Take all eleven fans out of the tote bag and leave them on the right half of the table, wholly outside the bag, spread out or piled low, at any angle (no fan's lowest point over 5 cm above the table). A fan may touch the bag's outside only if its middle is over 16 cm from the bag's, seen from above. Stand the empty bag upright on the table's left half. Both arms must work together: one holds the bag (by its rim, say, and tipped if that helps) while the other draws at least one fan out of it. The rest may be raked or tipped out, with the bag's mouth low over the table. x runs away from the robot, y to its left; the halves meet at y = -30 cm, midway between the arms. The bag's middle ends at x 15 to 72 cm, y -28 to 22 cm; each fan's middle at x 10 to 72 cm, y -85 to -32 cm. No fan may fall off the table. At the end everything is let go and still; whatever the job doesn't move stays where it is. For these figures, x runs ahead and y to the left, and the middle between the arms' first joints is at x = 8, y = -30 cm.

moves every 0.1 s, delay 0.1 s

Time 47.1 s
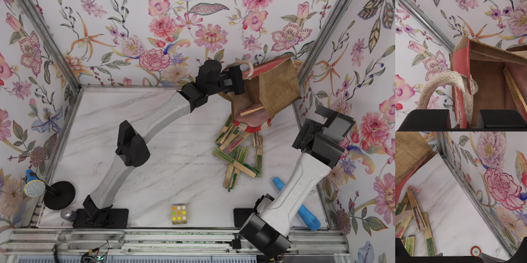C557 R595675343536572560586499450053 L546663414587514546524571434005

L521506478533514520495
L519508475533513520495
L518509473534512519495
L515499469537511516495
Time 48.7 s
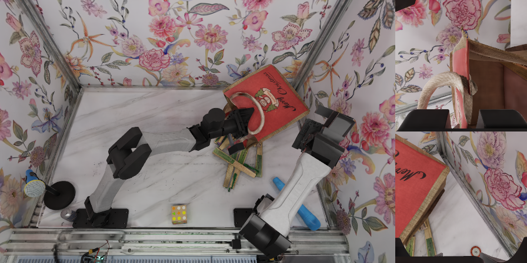C557 R595675343536572560586499450053 L555677385595505532485594531005

L490479499514497489495
L494482502513498489495
L496490504511498491495
L498500506510498493495
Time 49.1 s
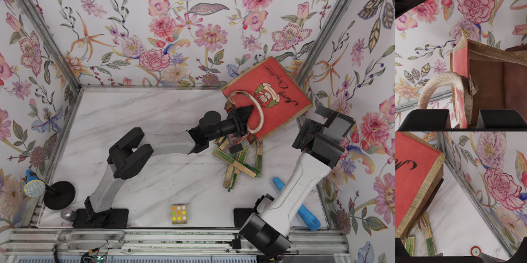C557 R595675343536572560586499450053 L554671385594492533495592539005

L499502508509498494495
L499497508509498493495
L499490507510498491495
L499484506511498490495
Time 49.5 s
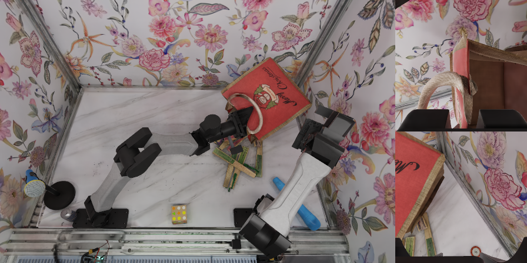C557 R595675343536572560586499450053 L555677388593488534497591541005

L499484506511498490495
L500483507511498491495
L501483508511498491495
L503478511511499492495
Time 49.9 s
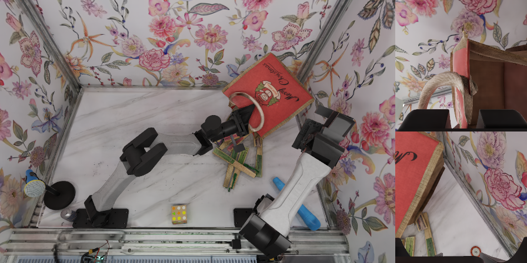C557 R595675343536572560586499450053 L557676390592480533503589545005

L505474512510499492495
L504469510510499493495
L502467507509499494495
L499470501507499496495
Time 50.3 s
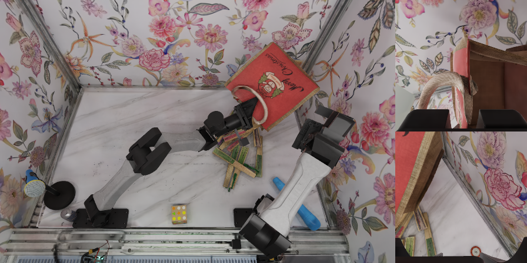C557 R595675343536572560586499450053 L559668394590470533510585551005

L498474498506499498495
L498484498504499500495
L498486497504499501495
L497486498504499500495
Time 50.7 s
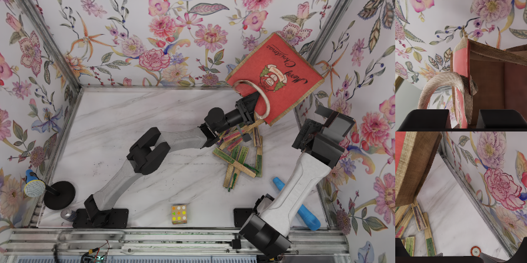C557 R595675343536572560586499450053 L559662395588466532513583553005

L497486497504500500495
L497485497504500500495
L497486497504499500495
L496486498504499500495
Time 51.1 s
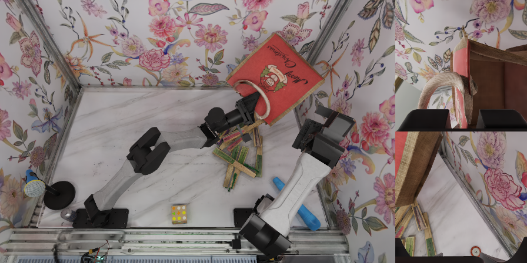C557 R595675343536572560586499450053 L560662395589466531513584553005

L496485498504499500495
L496486498504499499495
L496486498503499499495
L496486498
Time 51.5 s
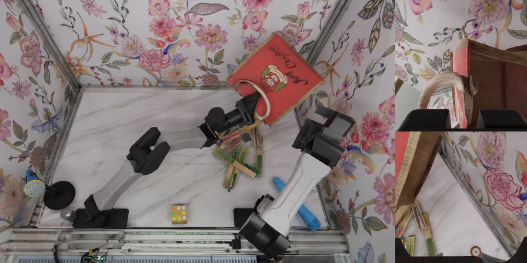C557 R595675343536572560586499450053 L560663395589467531512583555005

L496486498
L497488498
L497491498
L499497499
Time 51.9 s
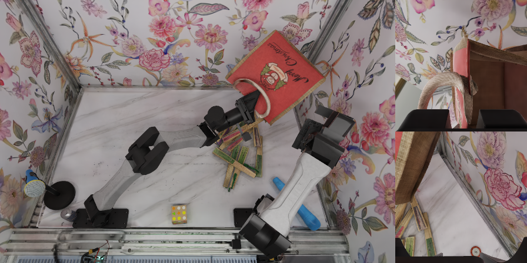C557 R595675343536572560586499450053 L559659394588465531513581557005

hold
L501504501
L501505501
L501504501
L501504501
L501504501
L501504500
L501504501
L501504501
L501504500
L501504500
L501504500
L501507501
L502510501500500499495
L503520502499498497495
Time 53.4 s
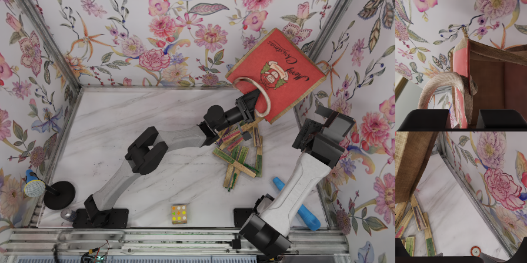C557 R595675343536572560586499450053 L559658394588464531513581557005

L504529503499497496495
L507540505498495495495
L509547507498494495495
L514542506498494493495
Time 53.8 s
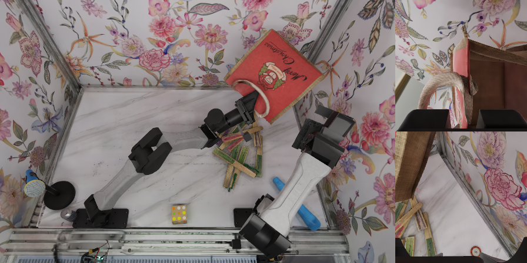C557 R595675343536572560586499450053 L559663396585460533515580558005

L517532504499494492495
L514519502499494493495
L510510501500495494495
L504507501499496497495
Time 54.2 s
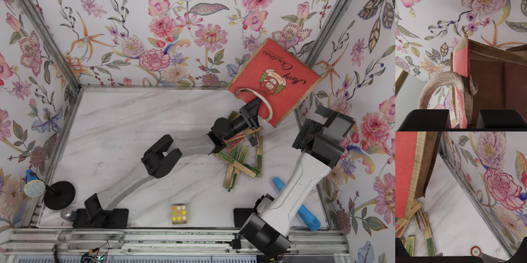C557 R595675343536572560586499450053 L564671397581455538517579559005

L502509502499497499495
L503515502
L504517501
L504516501
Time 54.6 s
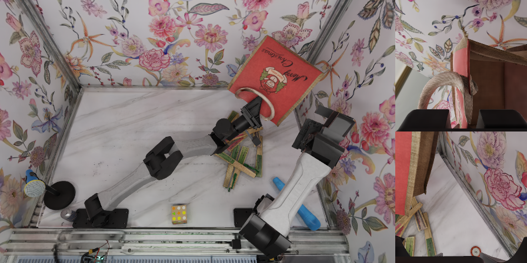C557 R595675343536572560586499450053 L564669397578451539519578559005

L504517501
L504516501
L503513500
L502507500
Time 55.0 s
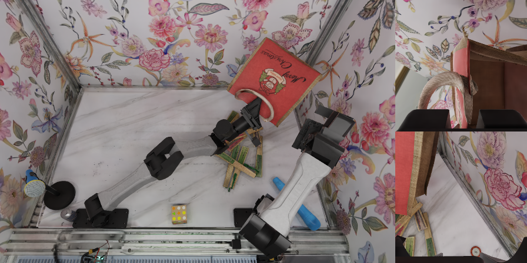C557 R595675343536572560586499450053 L564672398578453540518579559005

hold
L501497498
L501497499
L501498499
L501498499
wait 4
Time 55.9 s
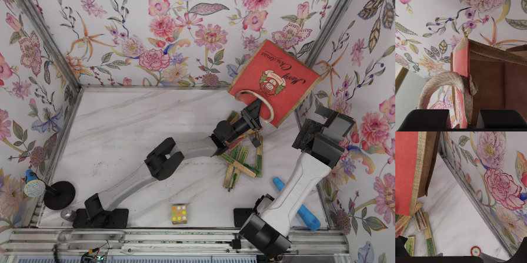C557 R595675343536572560586499450053 L564673398579453541517579559005

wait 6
L498495500499501500495
L496491500
L492481499496501501495
L487470499493502502495
L480453498490502502495
L473436497490501499495
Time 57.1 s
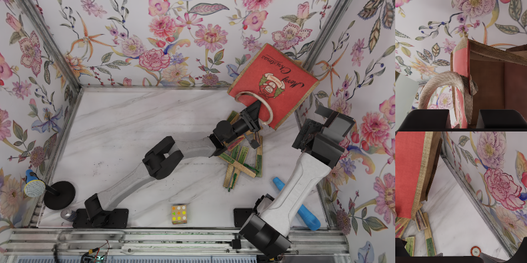C557 R595675343536572560586499450053 L564676398582461543512584554005

L460434498487500497495
L451444502484498497495
L438467509477495499495
L429487516472492501495
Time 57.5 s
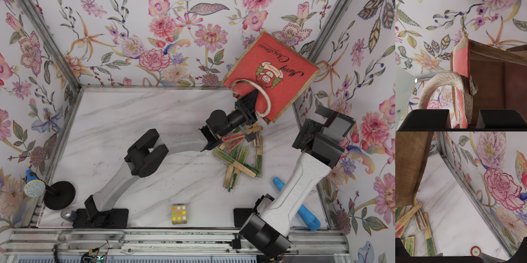C557 R595675343536572560586499450053 L555658395582466546512589544005

L420504519467489502495
L415511519465488501495
L412511516464487500495
L411510513463487498495
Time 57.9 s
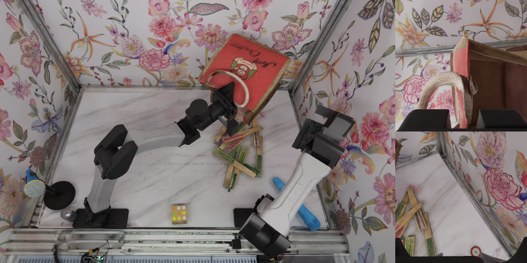C557 R595675343536572560586499450053 L531656400578484561506598517005

L411509509463487496495
L412512505462487494495
L414517501461487493495
L416522497460487492495
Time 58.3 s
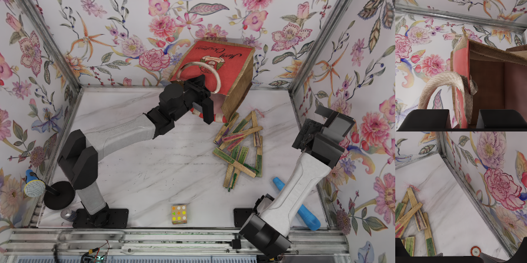C557 R595675343536572560586499450053 L501651405567504574513598484005

L418525493459487491495
L421523490459488489495
L423517487460488487495
L424509485461488485495
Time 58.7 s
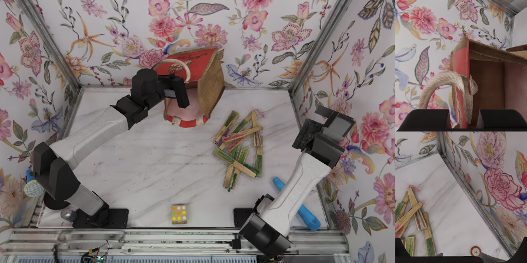C557 R595675343536572560586499450053 L477654407556523579523587458005

L429509480463487485495
L434512477463487485495
L443522472463486485495
L449530471463485486495
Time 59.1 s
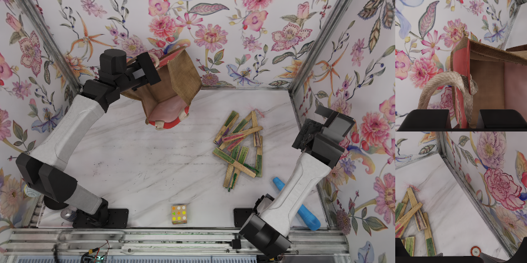C557 R595675343536572560586499450053 L452651407546540579543568440005

L457540471464482487495
L463548472463480487495
L466553472464478488495
L467552472465477488495
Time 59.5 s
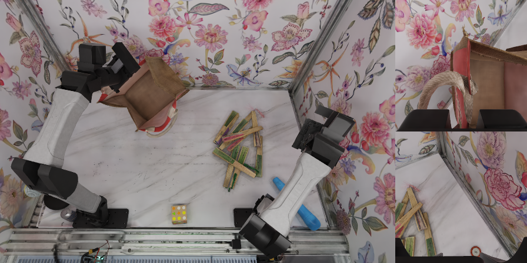C557 R595675343536572560586499450053 L436657402537557573561544435005

L467548472467476489495
L466543472469474489495
L466541473470473490495
L465540472470473490495
